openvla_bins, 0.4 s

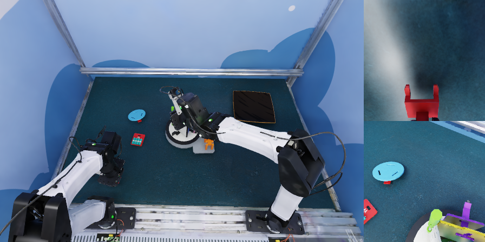R -27 -34 814, -46 -24 86, 83 -46 32, 30. L -259 232 818, -1 56 83, 25 -80 54, 9. Camera 847, 0 -57 -82

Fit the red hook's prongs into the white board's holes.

128 128 128 128 128 128 82 128 127 125 128 128 128 0
